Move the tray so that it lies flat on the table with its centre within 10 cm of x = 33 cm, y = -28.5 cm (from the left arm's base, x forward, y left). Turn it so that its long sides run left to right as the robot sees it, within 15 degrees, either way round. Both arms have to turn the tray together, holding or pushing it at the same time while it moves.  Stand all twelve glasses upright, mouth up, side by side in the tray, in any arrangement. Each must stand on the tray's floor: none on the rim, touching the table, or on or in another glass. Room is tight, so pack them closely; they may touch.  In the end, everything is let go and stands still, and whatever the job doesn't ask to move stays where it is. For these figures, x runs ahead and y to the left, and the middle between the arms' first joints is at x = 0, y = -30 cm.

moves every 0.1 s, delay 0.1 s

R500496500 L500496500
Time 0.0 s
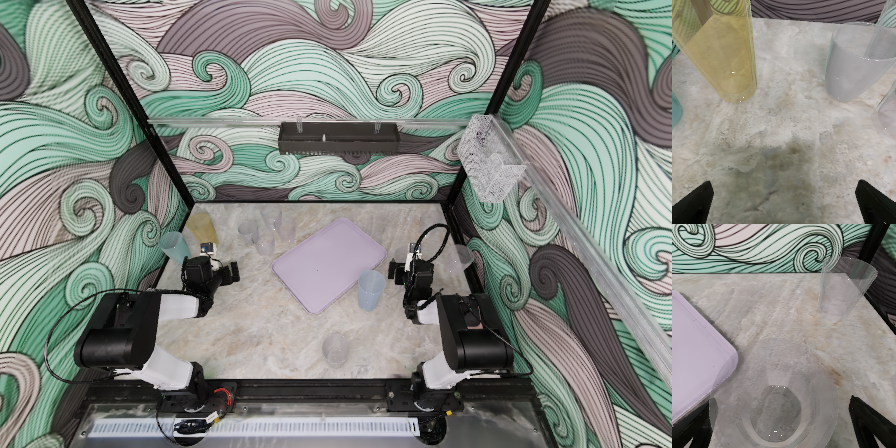C549 R561699378511542590599496489097 L399705379489554584599498514097

R500491499 L500492500
R499488500498498501500 L499482501499500500500
R499482501497496501500 L499471503
R498482503494493502500 L500458506498501499500
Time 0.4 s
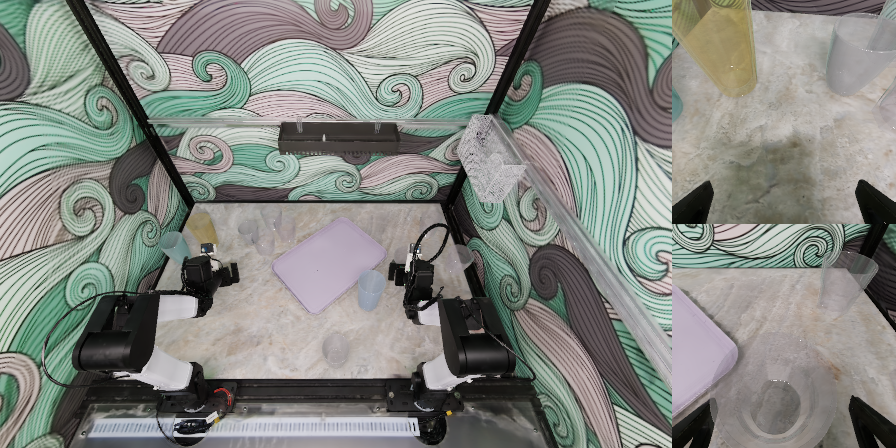C549 R561698377510545589599496491097 L399702378489556582599499514097

R499484503490491501500 L501455505494502499500
R498489500487489501500 L512463508489502499500
R497493498484487501500 L523474509486503498500
R497497495485488500500 L526490506484502498500
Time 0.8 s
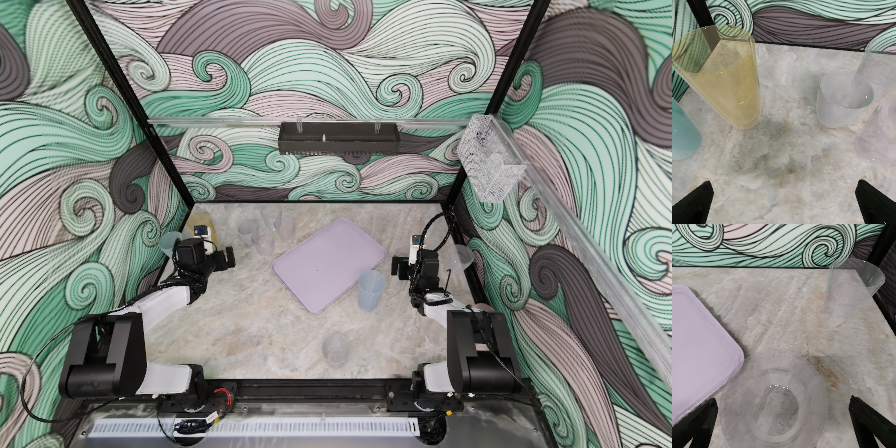C549 R562693379503553585600497498097 L401686384491557582599498512097

R496498495485487500500 L530501506482502499500
R496497494485487500500 L530508508481500499500
R497494495486487500500 L531507510483500500500
R498494495486487499500 L533505511484499500500
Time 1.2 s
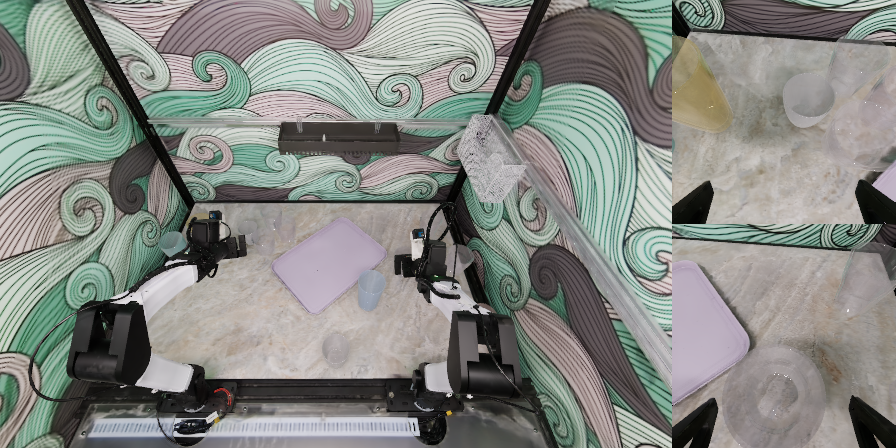C549 R562691379495563577600497509097 L413684389496568573600498508097

R498498493484486499500 L532504511485499500500
R498502492483487499500 L530505511486499500500
R497503492487490500500 L518506504489498500500
R497503491489491500500 L513508501491498501500
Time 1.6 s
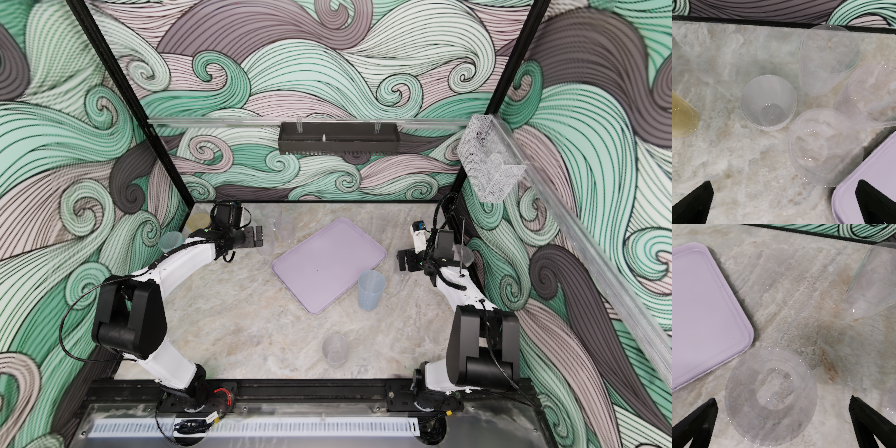C549 R563689379489572568598497519097 L424684395498576565600498506097

R497502491490492500500 L512508501492498501500
R499499495491492500500 L515506506494499501500
R499497497493493500500 L515505506495499501500
R499498496494494500500 L511505504495499501500
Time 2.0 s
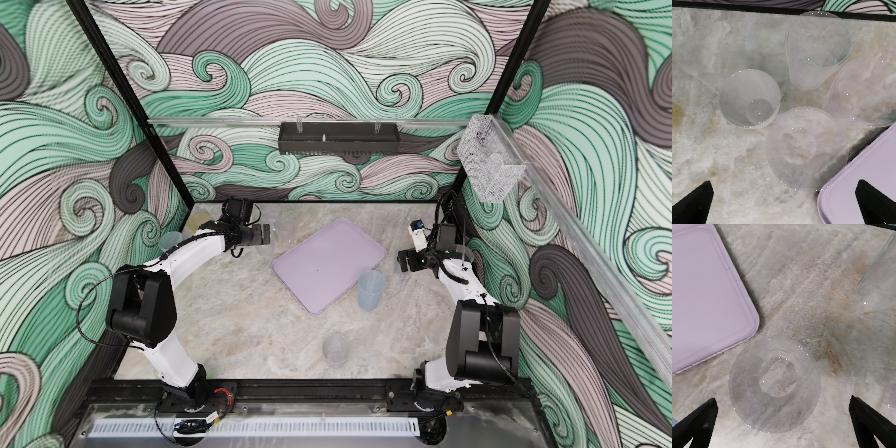C549 R563689377485578561597498526097 L429686396497580560600498507097

R498500495495496500500 L506503502496499501500
R499498496495496501500 L505503501497499501500
R500497498496496501500 L505503501
R500495499496496501500 L507503502
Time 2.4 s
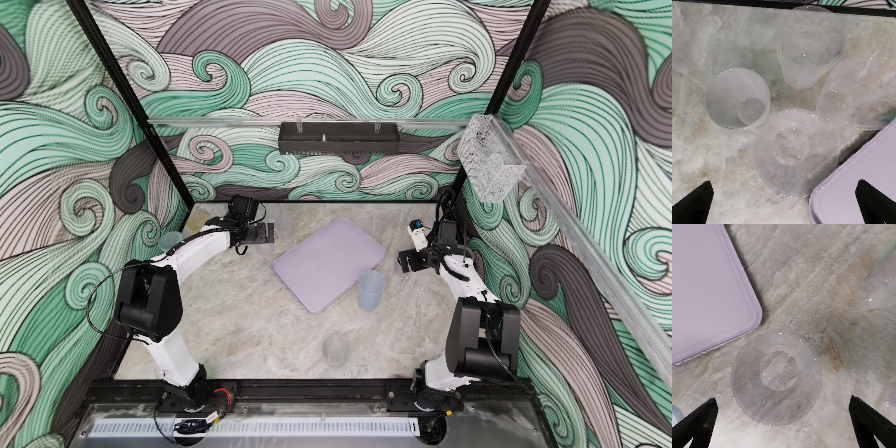C549 R563690377484580558596498529097 L431687397497581558600498507097

R500495498496496501500 L508503504
R499496497496496501500 L507502504
R499498498497497501500 L505501503
R499499498498498501500 L502501501
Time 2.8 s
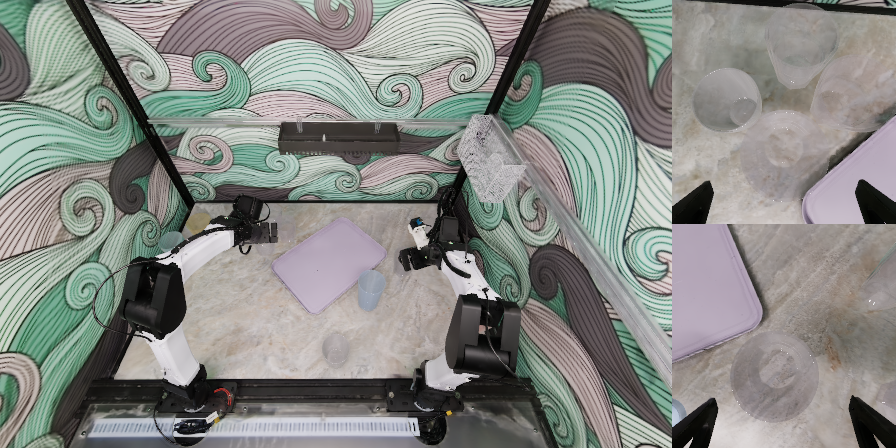C549 R564688376484581556595498531097 L433688398498581558600498507097

R499499498
R499498499
R499498500
R499498500
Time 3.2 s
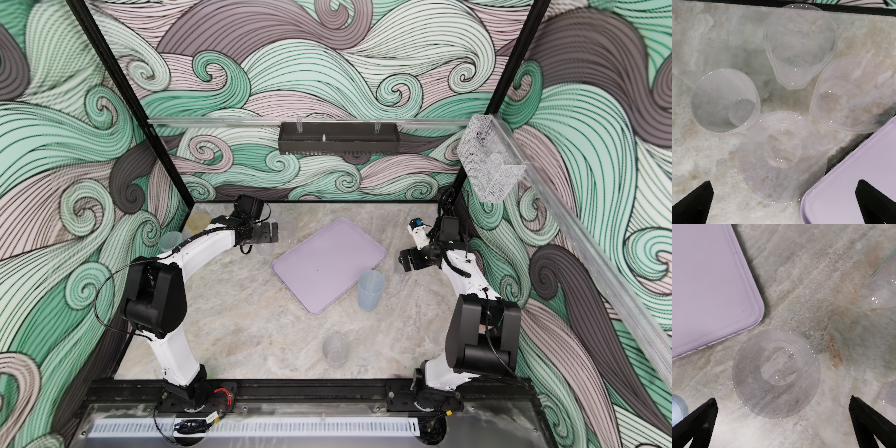C549 R563688376483582554595499532097 L433688398497581558600498508097

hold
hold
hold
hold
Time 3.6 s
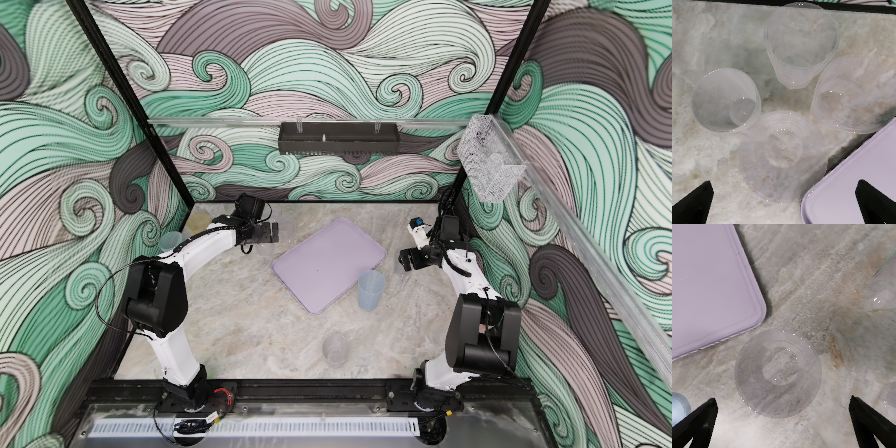C549 R563688376482582554595500532097 L433688398496582557600499508097

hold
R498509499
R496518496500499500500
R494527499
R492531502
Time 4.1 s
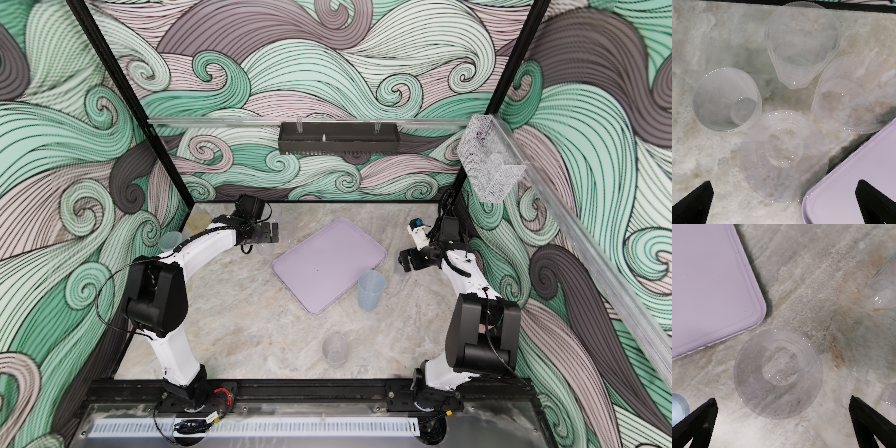C549 R563692375482583553595500532097 L433688398496582557600499508097

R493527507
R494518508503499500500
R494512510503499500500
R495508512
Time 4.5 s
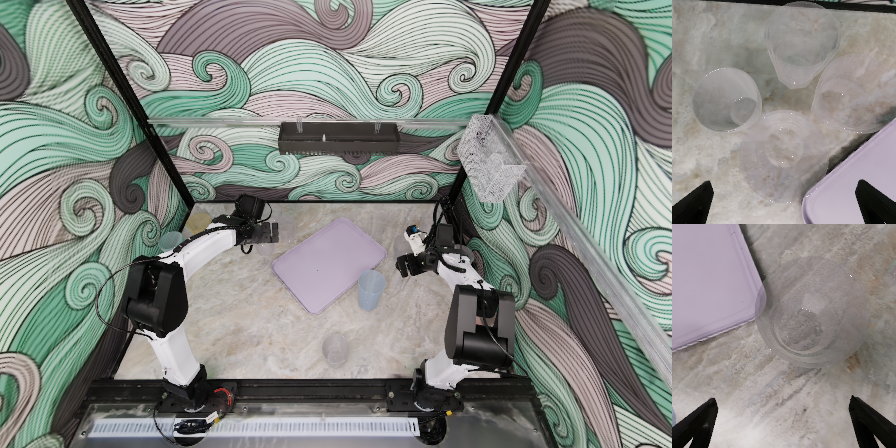C549 R562698376481583553594500533097 L433688398496582557600499508097

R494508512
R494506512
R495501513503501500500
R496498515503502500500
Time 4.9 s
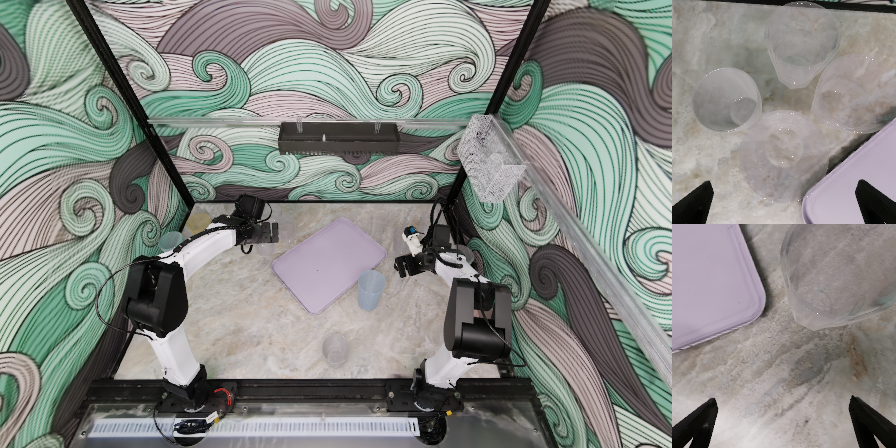C549 R561701378480583552594501534097 L433688398496582557600499508097

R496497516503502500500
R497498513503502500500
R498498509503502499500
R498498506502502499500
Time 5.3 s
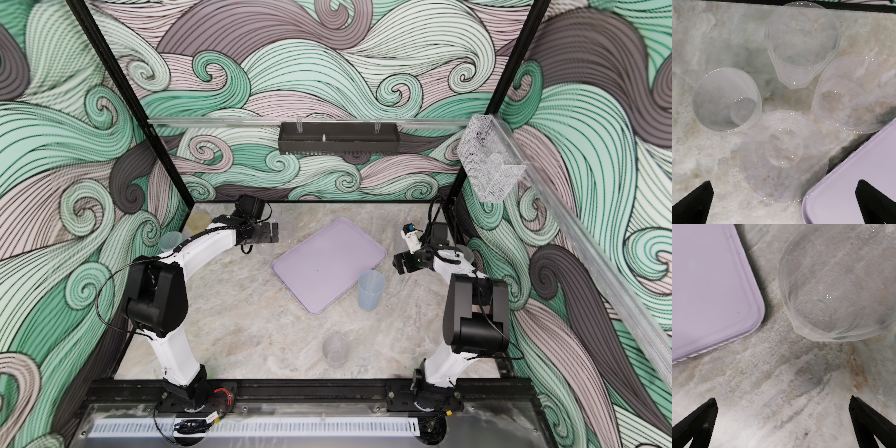C549 R561701381480583553594501534097 L433688398496582557600499508097

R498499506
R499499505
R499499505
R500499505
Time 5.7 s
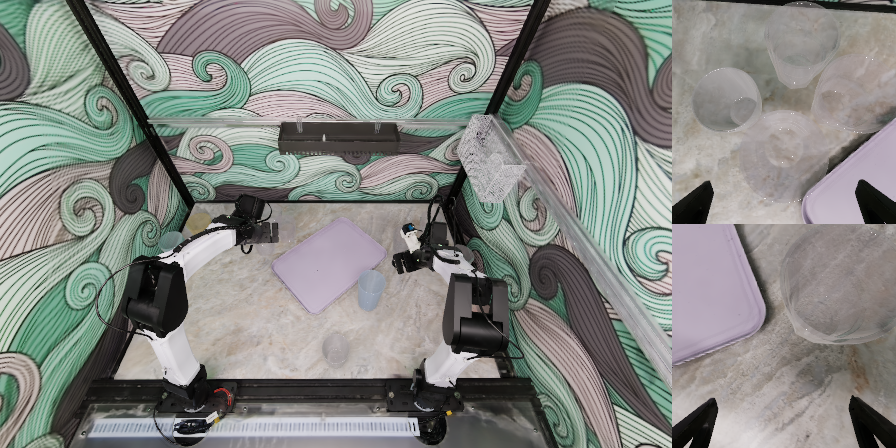C549 R560701381480582553594501533097 L433688398496582557600499508097

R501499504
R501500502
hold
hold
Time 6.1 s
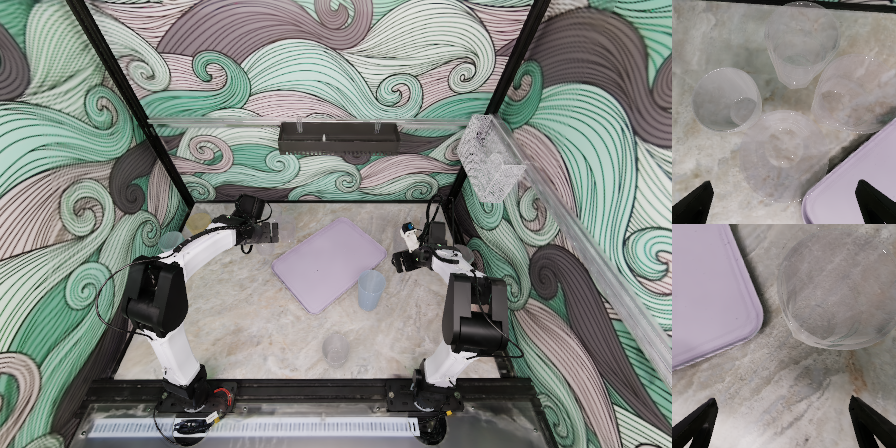C549 R560701382482582554595500532097 L433688398496582557600499508097

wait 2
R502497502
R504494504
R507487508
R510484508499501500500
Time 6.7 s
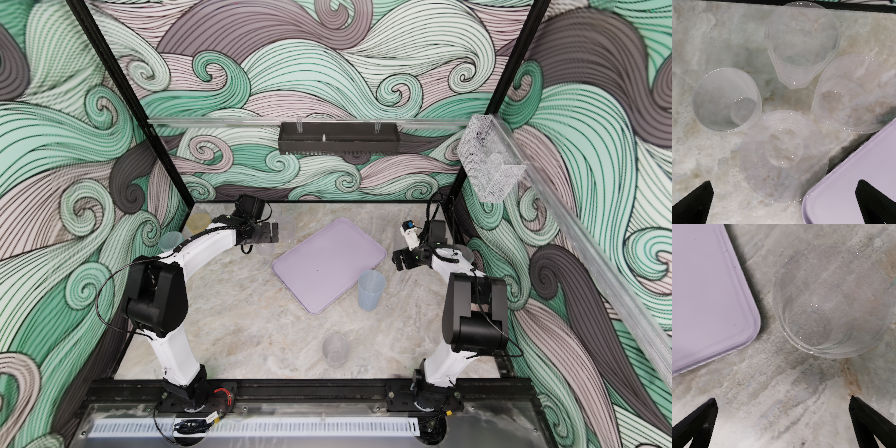C549 R561698385482581556595499532097 L433688398496582557600499508097

R509480510
R509478511497499501500
R507484512496499501500
R504491509495498501500
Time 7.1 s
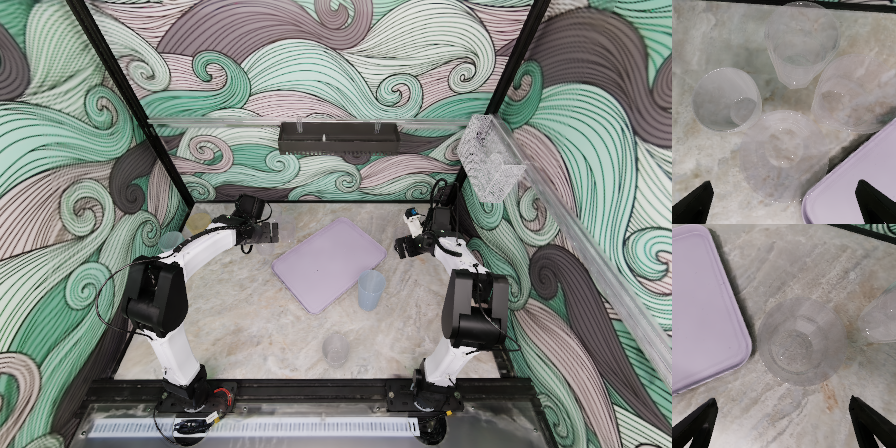C549 R563689393483579559595497531097 L433688398496582557600499508097

R501499505494498501500
R500502502494497502500
R499502500495497501500
R499502498496497501500
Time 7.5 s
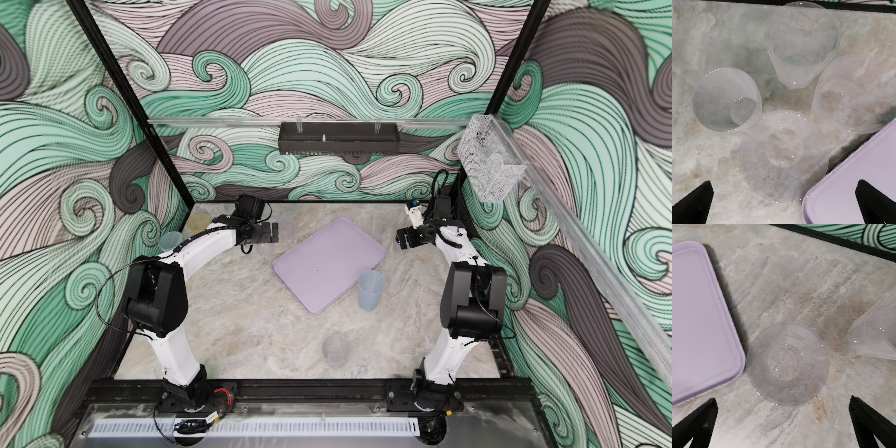C549 R564687397483580557595498531097 L433688398496582557600499508097

R499501498496498501500
R499501499496498501500
R500501501497498501500
R501501501497498501500
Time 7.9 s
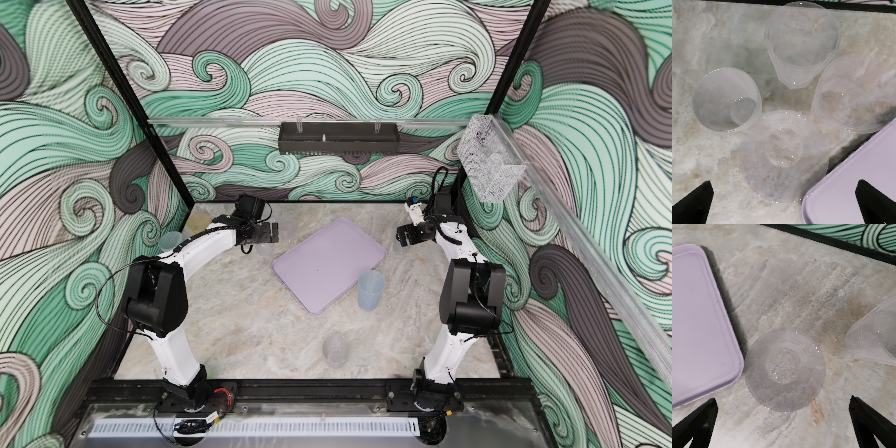C549 R564686399483580557595498531097 L433688398496582557600499508097

R501503499497498501500
R500503497497498501500
R499504495497498501500
R499503494497498501500
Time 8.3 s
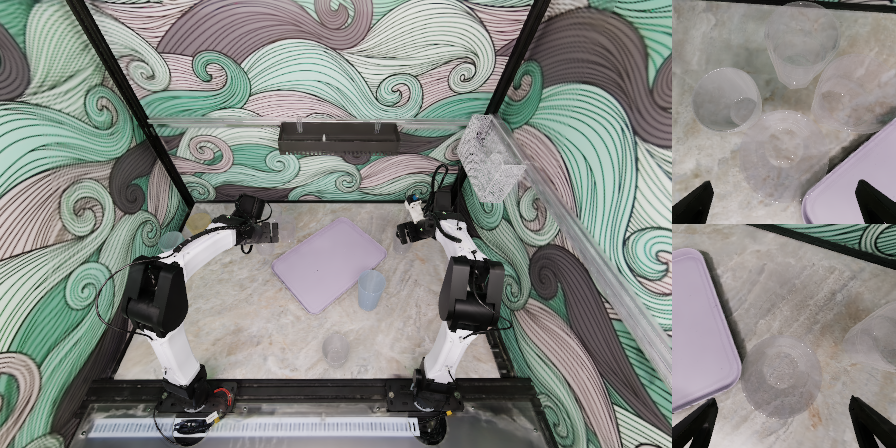C549 R564686400483581557595498531097 L433688398496582557600499508097

R499503495497498501500
R499503495497498501500
R499503496498498501500
R499502496
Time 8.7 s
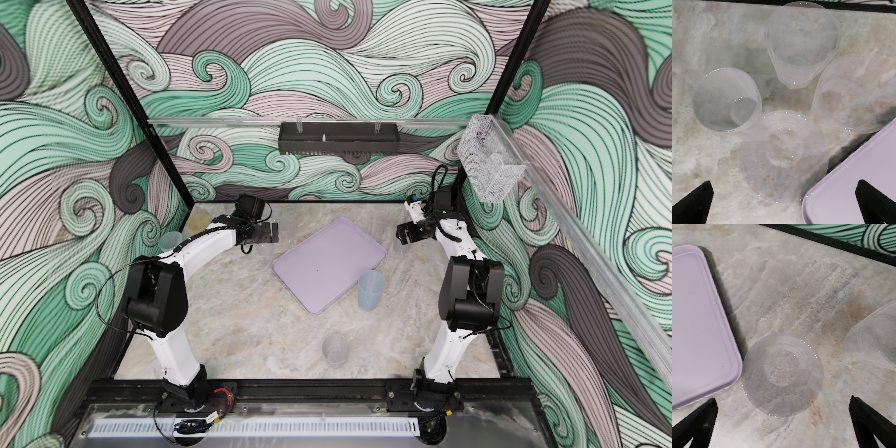C549 R564686399482582555595499532097 L433688398496582557600499508097

R499501498
hold
hold
hold
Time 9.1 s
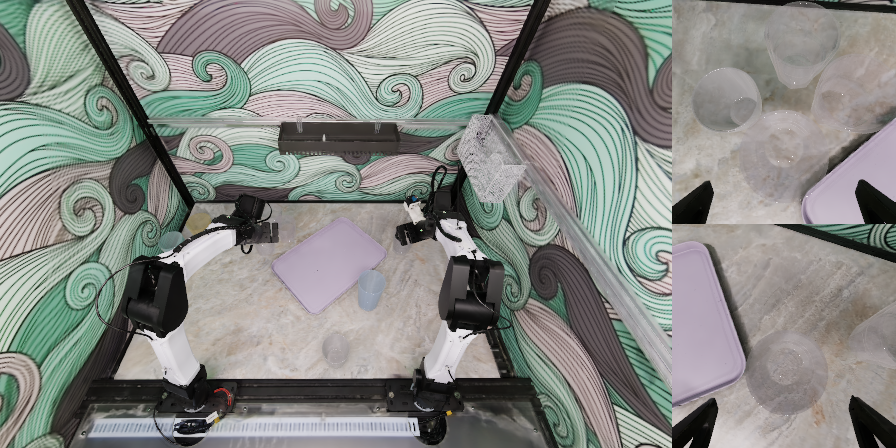C549 R564686399481582554594500533097 L433688398496582557600499508097

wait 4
L500509499503500501500
L501518497507500501500
L500529497508500501500
L497528500509500502500
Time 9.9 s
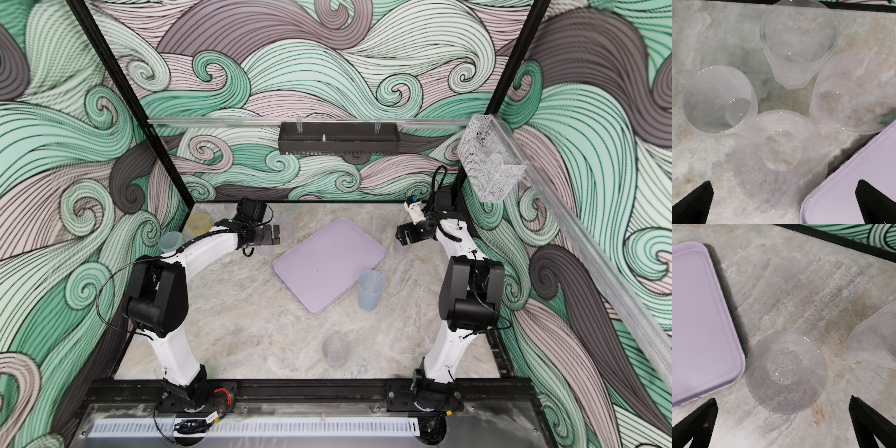C549 R564686399481582554594500533097 L434695396496581558600500507097

L497514509512499501500
L497503511511499501500
L496502513507499501500
L495504513504499502500
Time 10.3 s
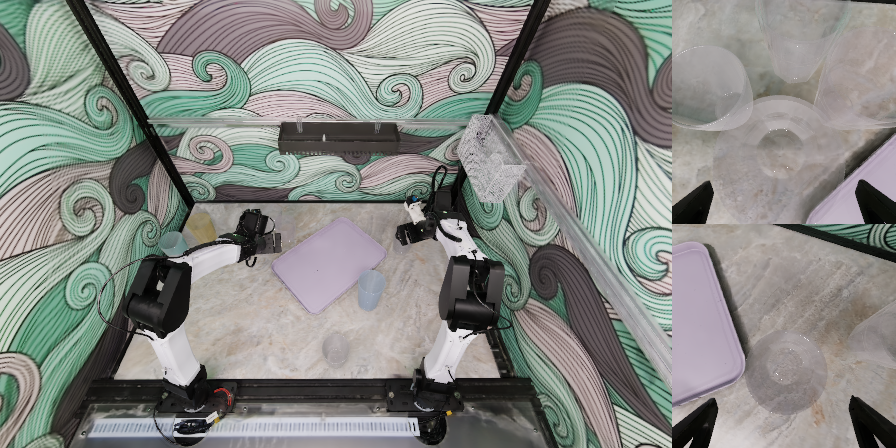C549 R564686399481582554594500533097 L434698399497576565600497508097

L493507512
L492505512
L493500512
L492497511503499501500
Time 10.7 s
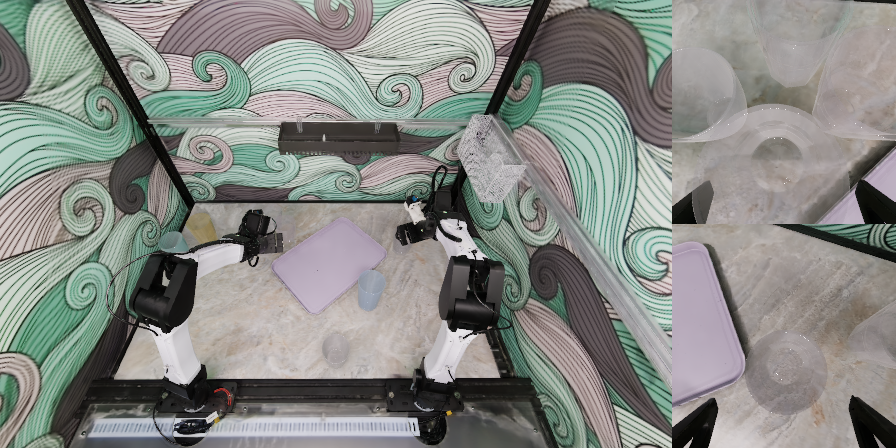C549 R564686399481582554594500533097 L435701401497576565600498507097

L493498511
L494499511
L494499510
L494499507
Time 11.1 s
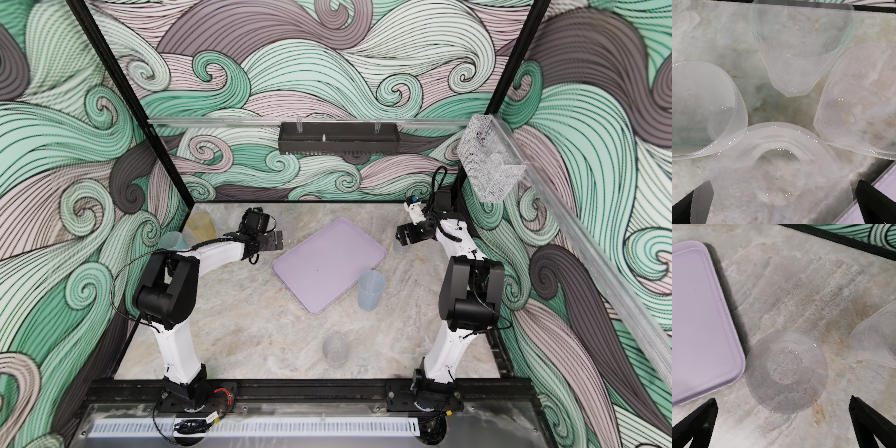C549 R564687399481582554594500533097 L434701404496575566600498508097

L494499504
L495499503
L495499503
L495499503
L495499503
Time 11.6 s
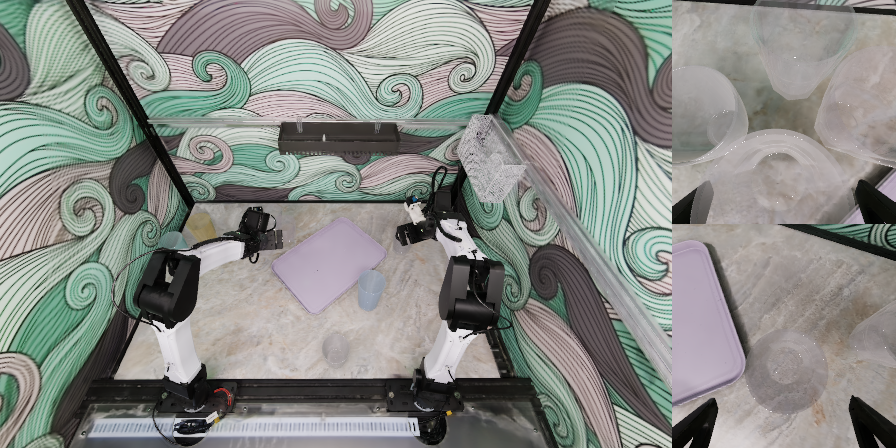C549 R564687399481582554594500533097 L434701404496575566600498508097

L497499502
hold
hold
hold
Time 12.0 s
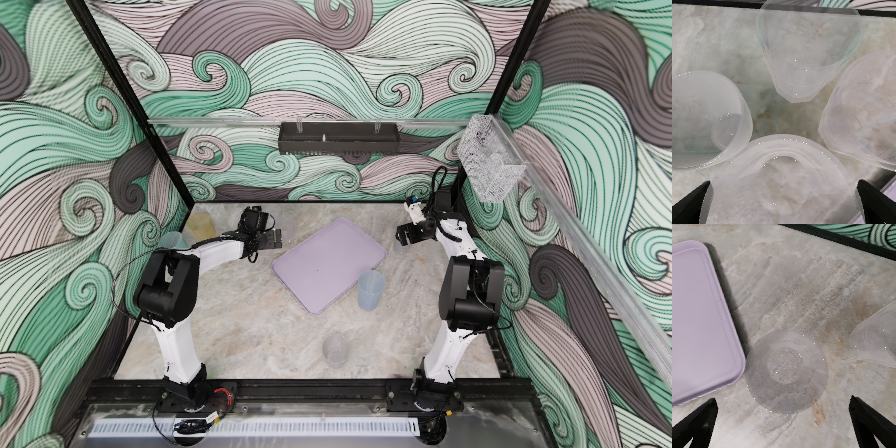C549 R564687399481582554594500533097 L433701405496575566600499508097

L500500500500500501478
L500500500500500501478
L500500500500500501489
L500500499500500500493
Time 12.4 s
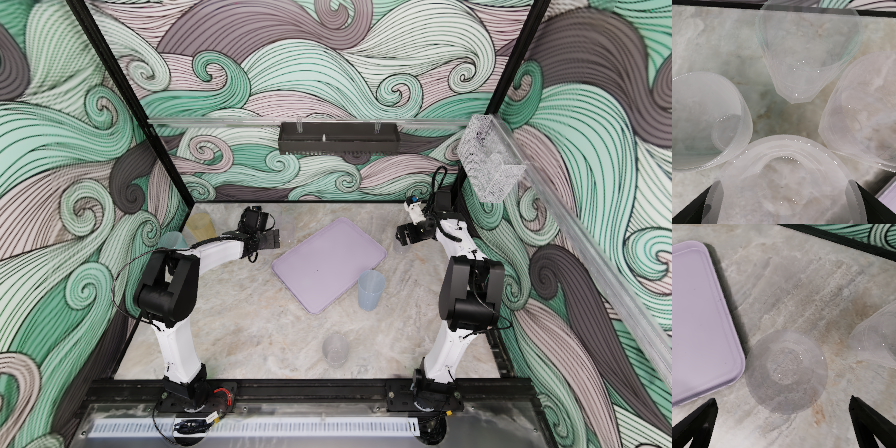C549 R564687399481582554594500533097 L433701405496575567600499508083

L500496499499500500493
L500492499499500500493
L501483498
L502476495
L506468486
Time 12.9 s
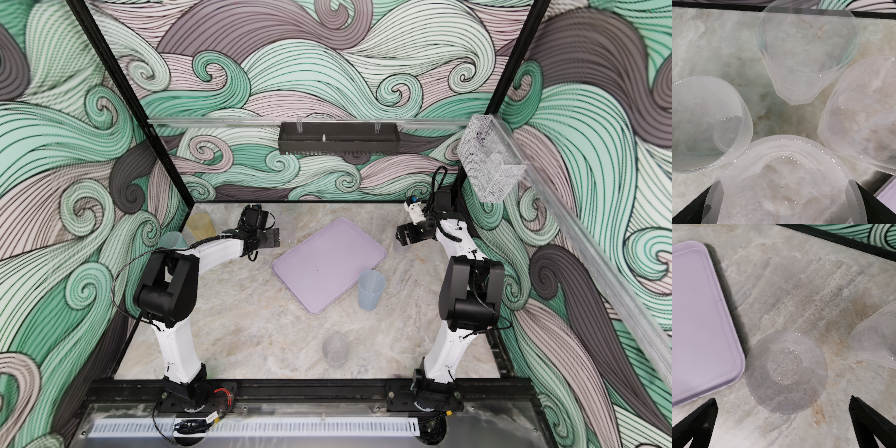C549 R564687399481582554594500533097 L433699405495575566600499508083

L509460478
L522452471502504499490
L534448469503507499490
L541459475503510498490
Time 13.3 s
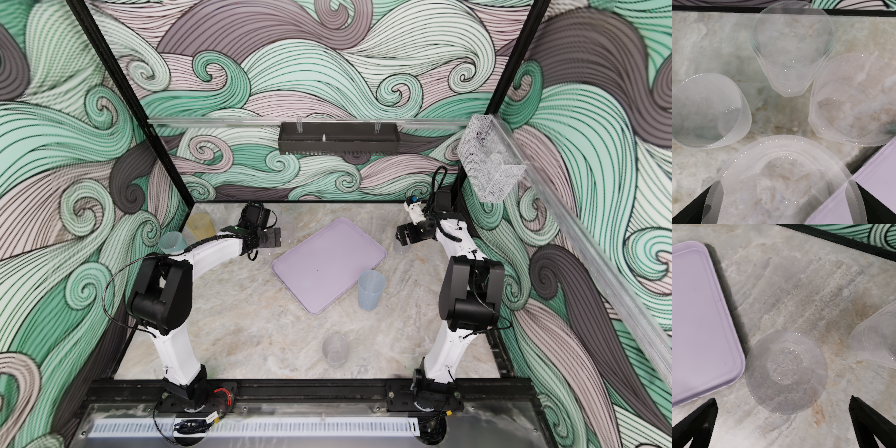C549 R564687399481582554594500533097 L439691399497576565600501503083

L543471483502511499490
L538482489501510499490
L538487497500511499490
L541492503500513499490
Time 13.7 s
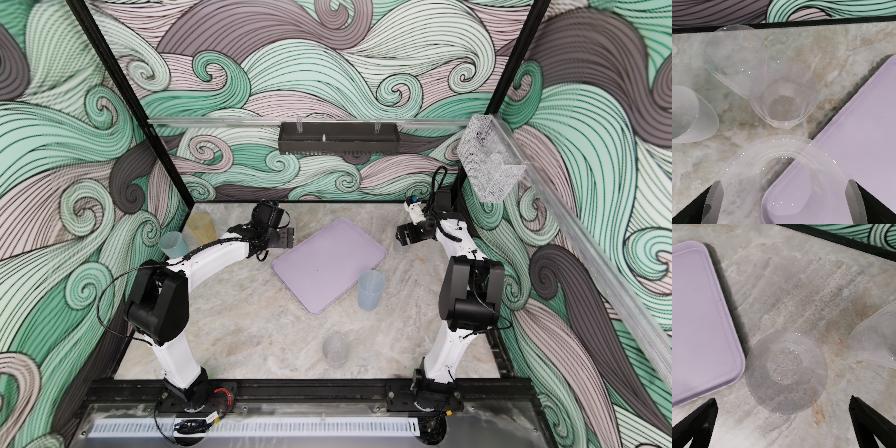C549 R564687399481582554594500533097 L452684396506574567600500491083

L541499507499515499490
L542506509498517500490
L542507513498518500490
L541504515498517499490
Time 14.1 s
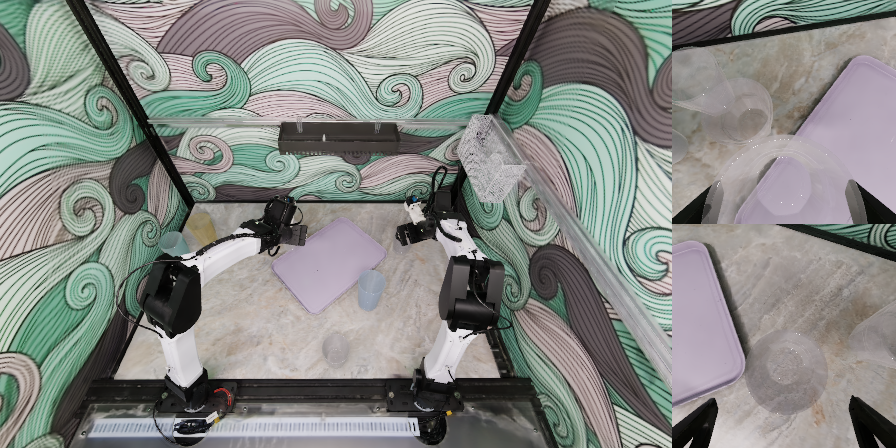C549 R564687399481582554594500533097 L464685401514574566598501478083

L541503517499518499490
L541502517499518499490
L539503516499517499490
L529502507498513499490
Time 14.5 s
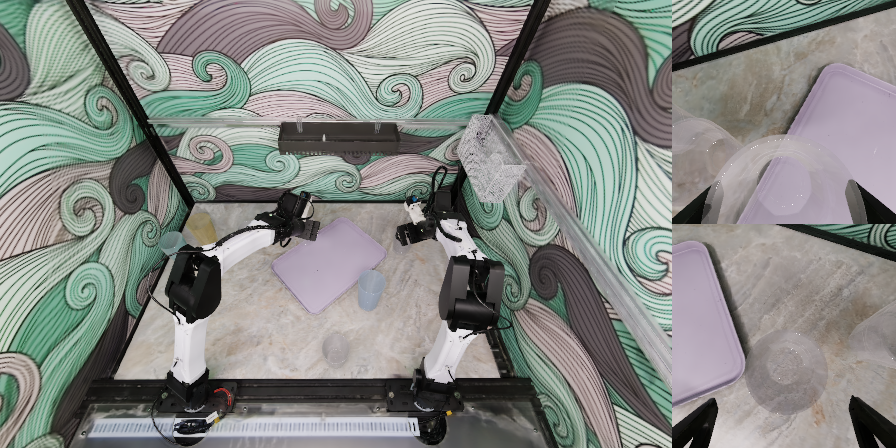C549 R564687399481582554594500533097 L475687410523574564593502464083

L524502504498511499490
L521501504498510499490
L522500507499509498490
L520501506498508498490
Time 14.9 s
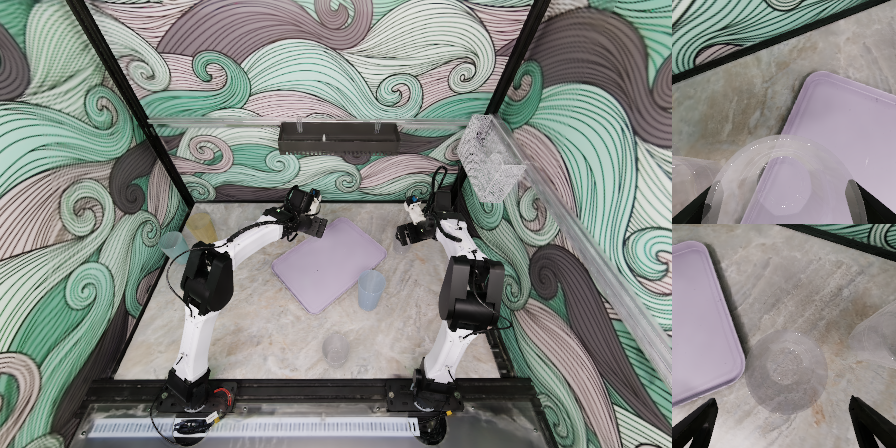C549 R564687399481582554594500533097 L480688414527574562590502457083

L517502502497508498490
L514500499498506498490
L512499498498506498490
L512499499498505498490
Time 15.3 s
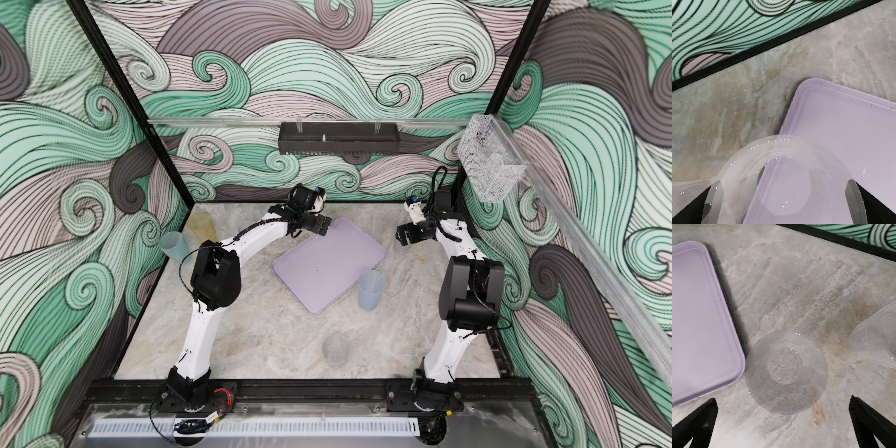C549 R564687399481582554594500533097 L483689416530575560589502454083

L513498501499505498490
L513499501499505498490
L513500499498505499490
L511499498498504498490
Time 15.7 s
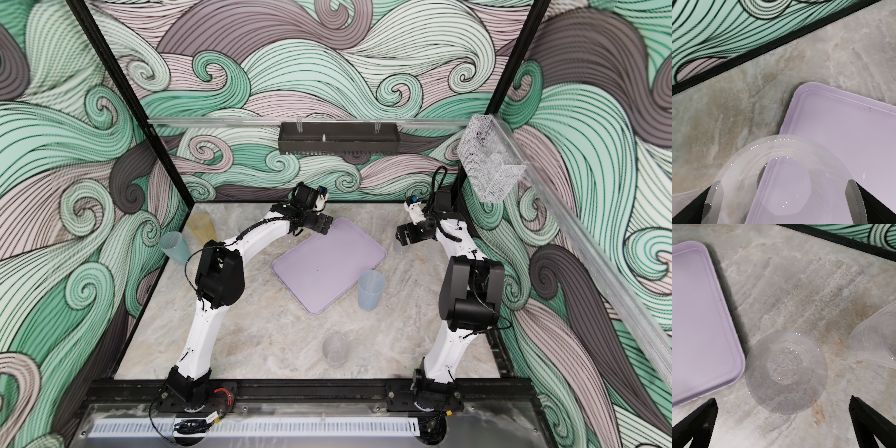C549 R564687399481582554594500533097 L485690418531574559588502452083

L509498496498504498490
L508498493498503498490
L508497494499503498490
L508497495499503498490
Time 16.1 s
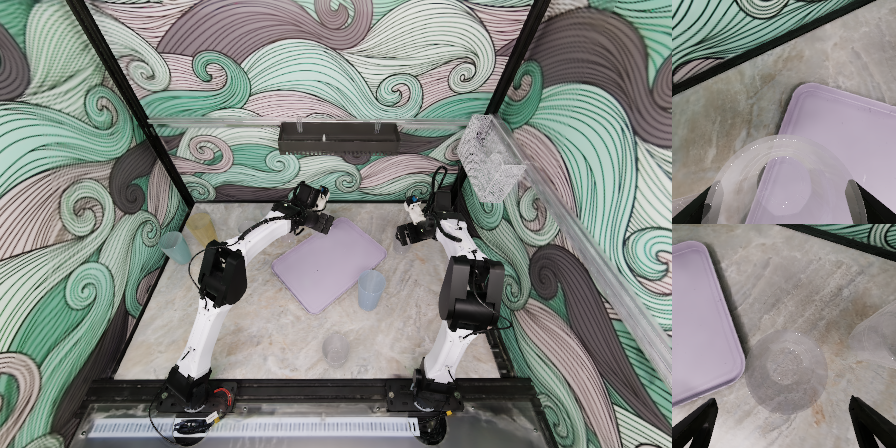C549 R564687399481582554594500533097 L486690418531575559587502452083

L508496495499503498490
L507497495499503498490
L505497497
L502497498
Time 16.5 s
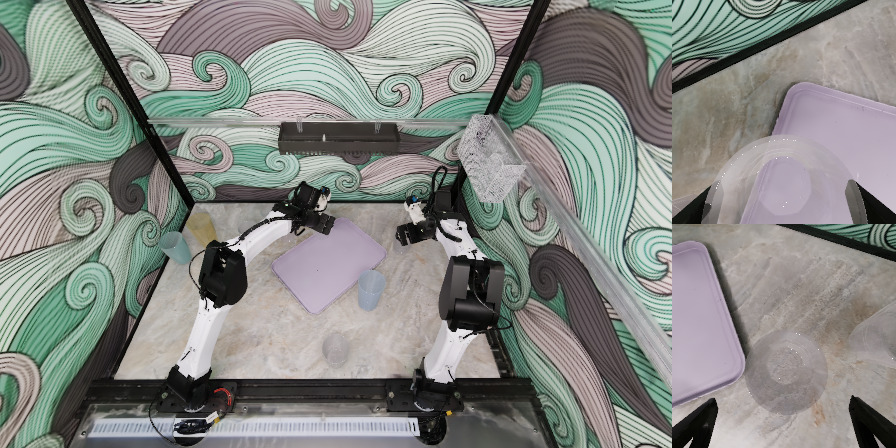C549 R564687399481582554594500533097 L487690417533575557586500449083

L500497500
L499497500
L499497501
L499497501
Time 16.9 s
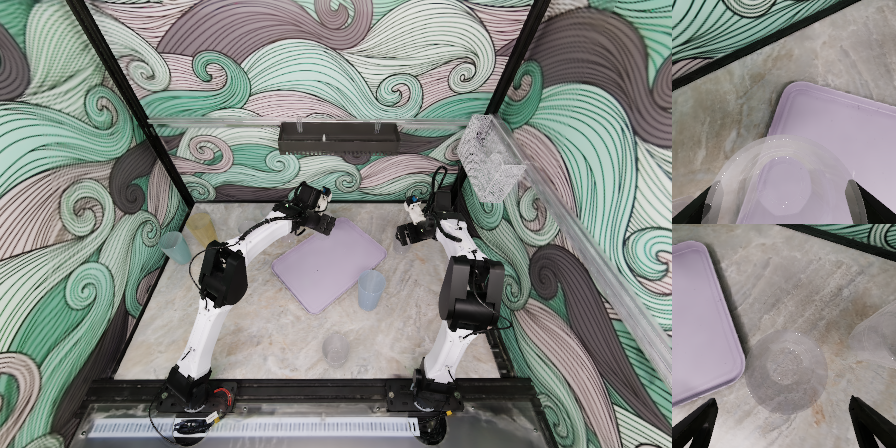C549 R564687399481582554594500533097 L488690417534575557586500449083

L499497501
L499497501
L499497501
L499497501
L499497501
L499497500
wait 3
R504510499 L500502500
R508520498500501500500 L501506500
R505529501 L502512500
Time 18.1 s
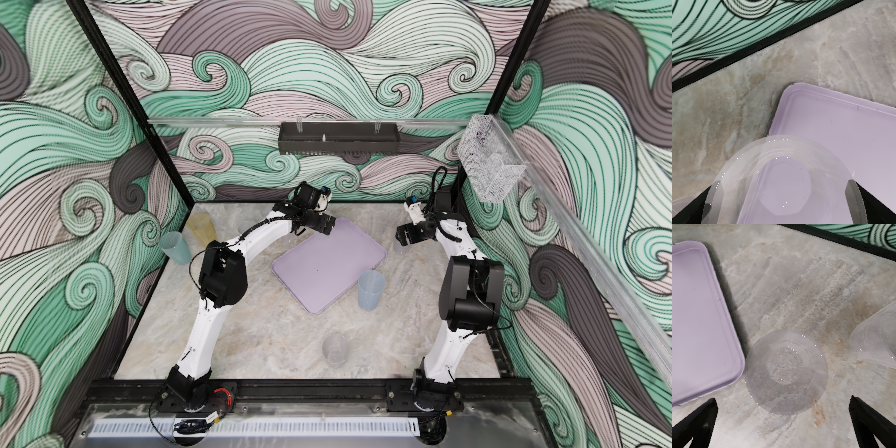C549 R564689398481582554594500533097 L488690417534575557586500449083

R502529506 L503516500500499500490
R498526511 L503520499
R497521510 L503517500
R497516512 L503517500
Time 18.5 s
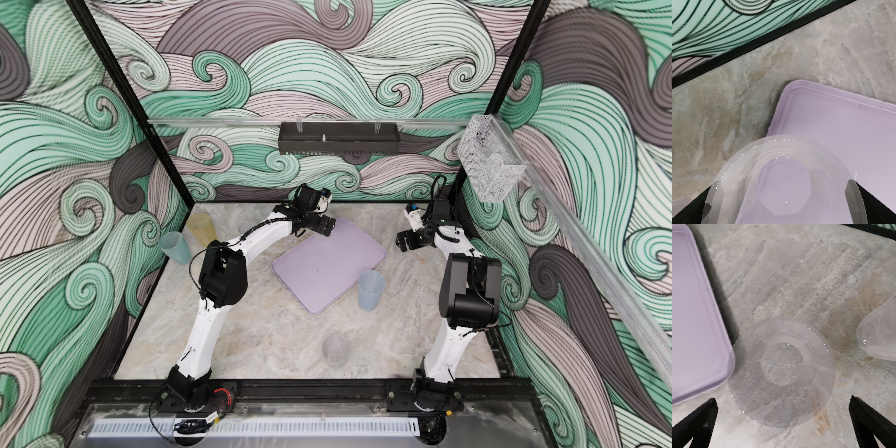C549 R565696398481582554595500532097 L488693417534575556586500449083

R496511513 L503516501
R495510514 L503517501
R494507515 L503517500
R495503517 L503518500
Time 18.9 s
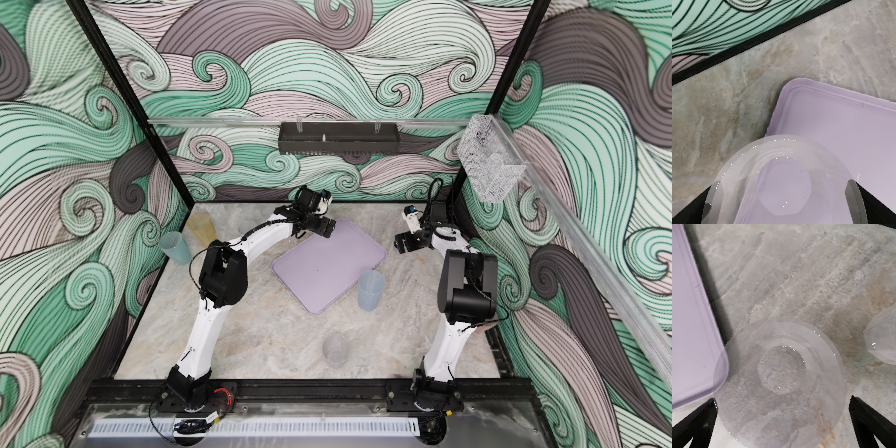C549 R564700400481583553595500533097 L488694417534575557586500449083

R496499515 L502518499
R497499515 L502519499
R496500514 L502519499
R497501514 L502519500
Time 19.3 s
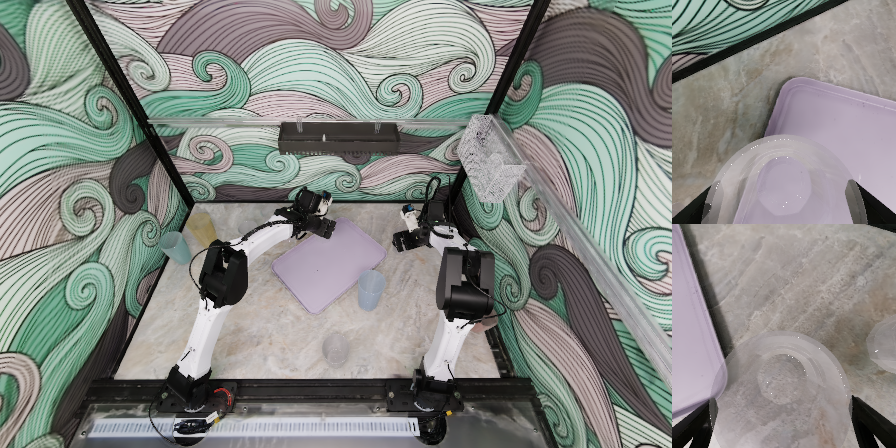C549 R564700403482582554595500532097 L488695417535574557586500449083

R497501511 L502518500
R498501509 L502517499
R498500508 L501517499
R498500508 L501518499
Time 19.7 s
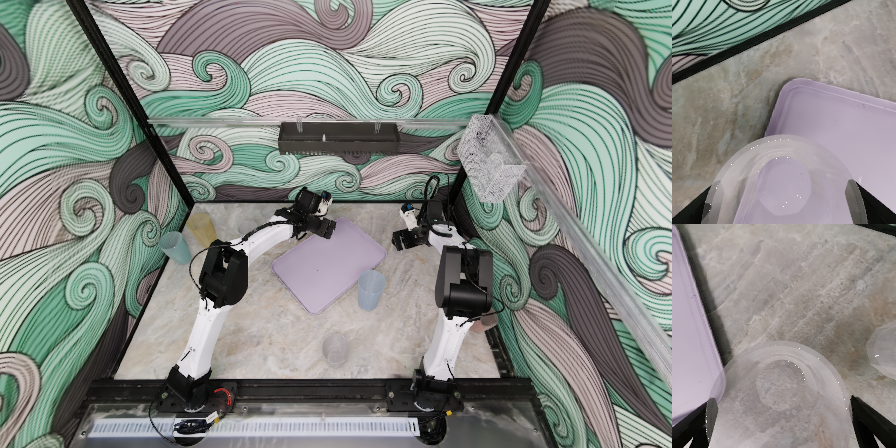C549 R564700404482582554595500532097 L488695417535574558586500449083

R498500507 L501518499
R498500507 L501516499
R498500506 L501513499
R499500503 L500509500
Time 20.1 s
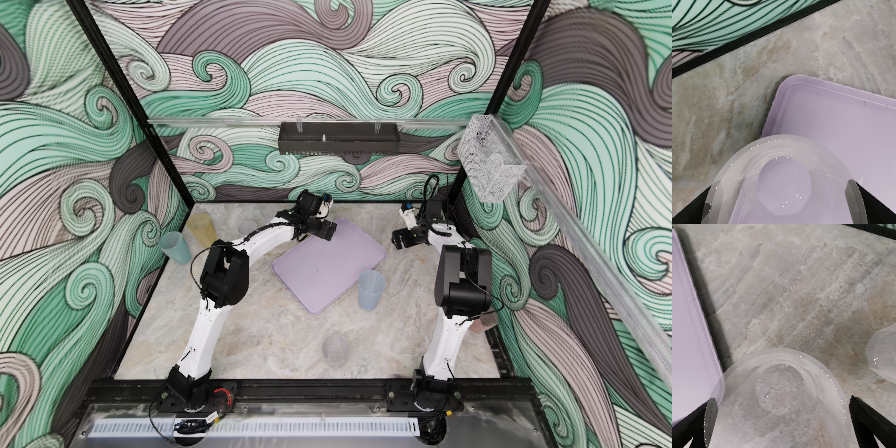C549 R563700405482582555595500532097 L489699417535575557586499448083

R500500502 L499503501
hold
L499498501
L499498501
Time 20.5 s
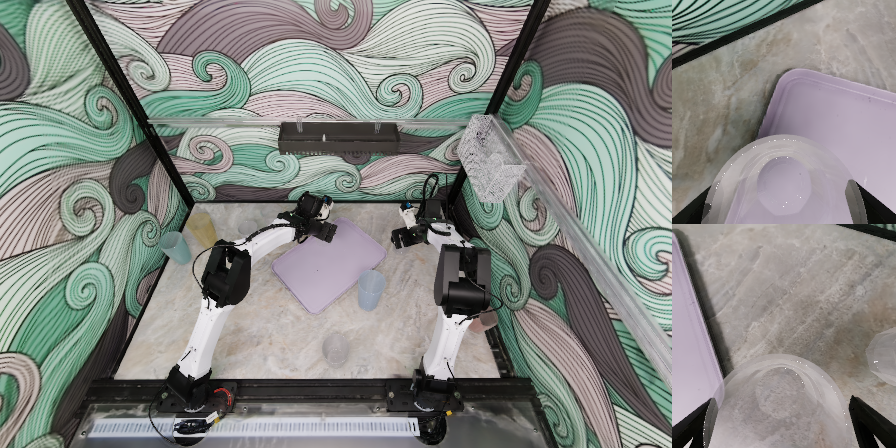C549 R563701406482582555595500532097 L489700417534575557586499449083

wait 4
R500500500500500500478 L500499500500500500515
R500500500500500500478 L500498500500500500515
R500500500500500500488 L499495499500500500511
R500500500500500500492 L498492498
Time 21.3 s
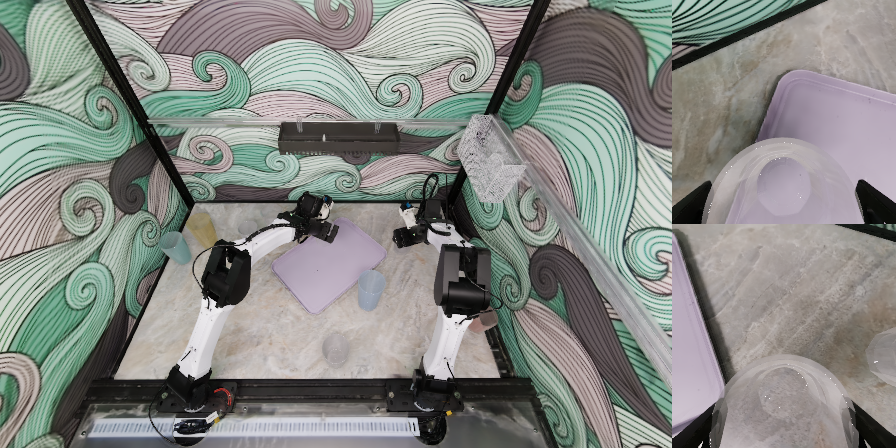C549 R563701406482582555595500532083 L489700417534575557586499449096

R500496500500499500493 L497485496
R500492500500499500493 L496477494
R499483499 L493466491499497500500
R497475498 L490454489499494500500
R488468496 L481445490500488500500
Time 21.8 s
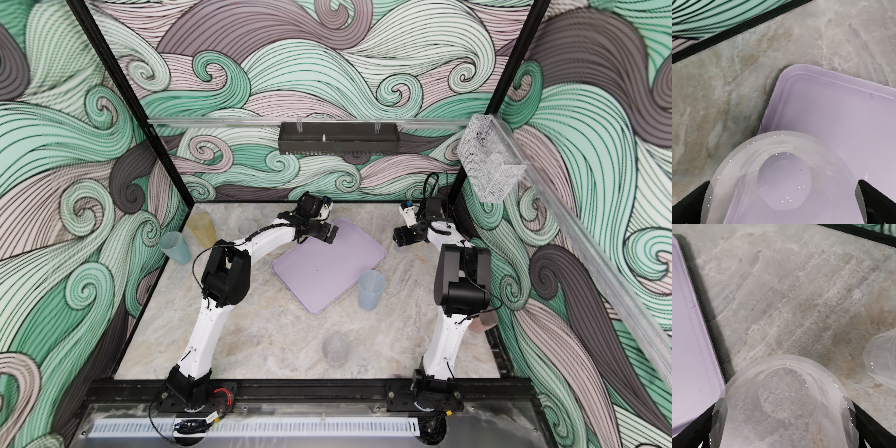C549 R563698407482582555595500532083 L488699415532577555587499451096

R479462493499498500490 L475442490500484500500
R466465490500497501490 L470453490499483500500
R459466488501496501490 L468465491498482501500
R462470487501497501490 L469477491497484501500
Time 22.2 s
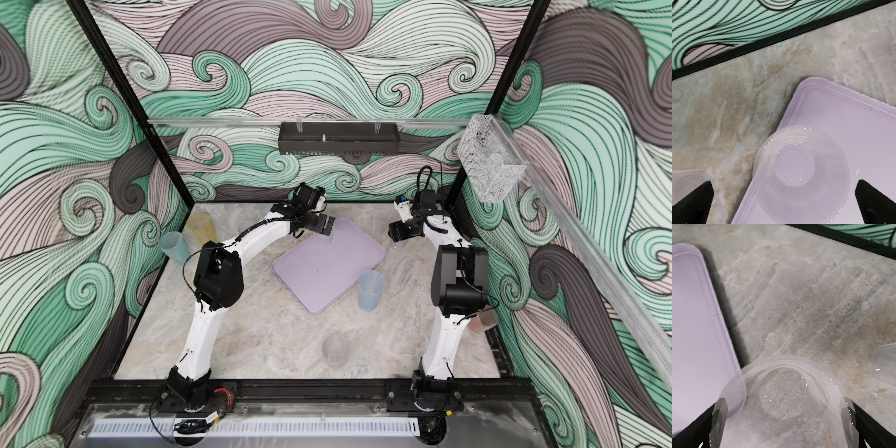C549 R554693406480583552593500536083 L482687414524576560593499464096

R462475488502497501490 L469483492497484501500
R463479489502498500490 L467484494497484501500
R464481490503498500490 L467484495497484501500
R461482489503497500490 L466486495497484501500
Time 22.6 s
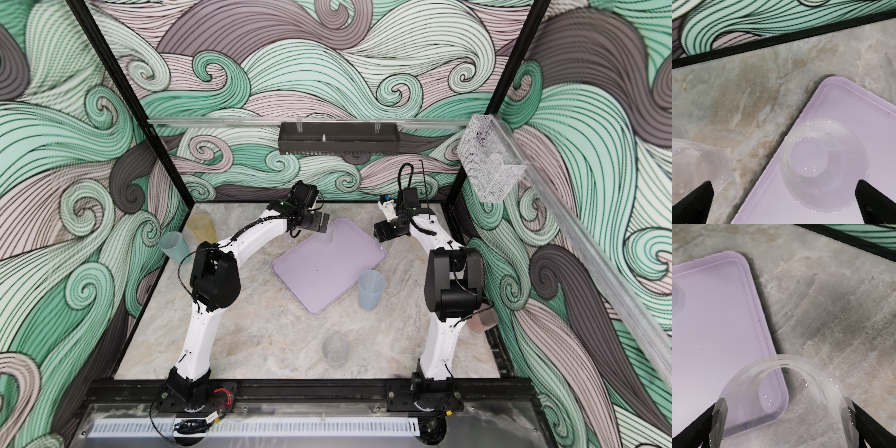C549 R540691404477583550591501541083 L476687414515578560597499477096

R461483489503497501490 L466487495497484501500
R464484490503498501490 L468486495498485501500
R463486491503498501490 L467487495498484500500
R463487492503498501490 L466487495498484500500
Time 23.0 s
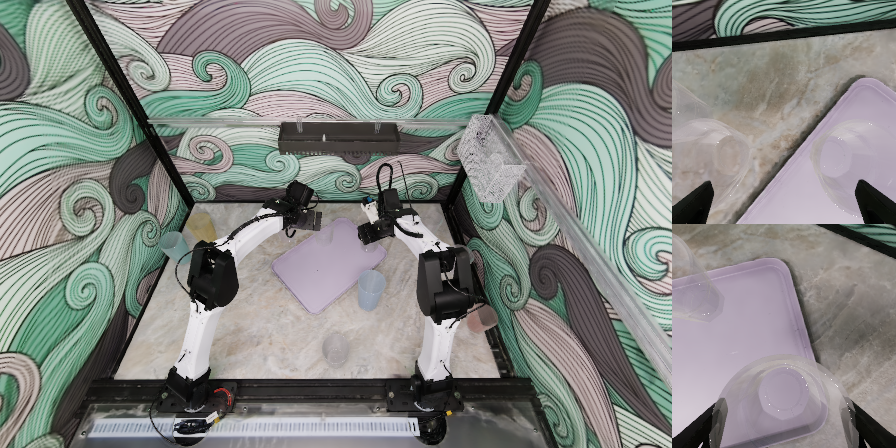C549 R527691401474584548589501545083 L468688414506580559600499491096

R464487494504498501490 L467488495498484500500
R477487497504500501490 L474487494499489501500
R481487501504500501490 L476488494499490501500
R483488503504501501490 L477489493499491501500
